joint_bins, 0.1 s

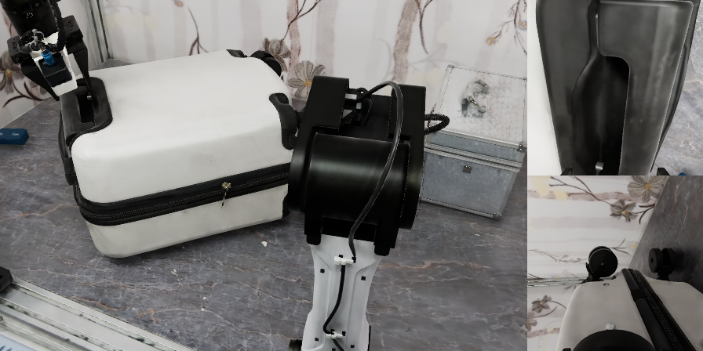R joints 10 87 31 45 -26 83, 394 -159 182, 79 58 -18, -12 -13 -98, 55. L joints -20 80 88 -87 7 110, 238 203 250, 15 -15 -98, -74 64 -22, 48. Camera -301 -367 642, 72 32 -62, 41 -91 0

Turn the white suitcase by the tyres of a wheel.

135 116 118 126 143 131 116 124 134 135 127 128 110 110
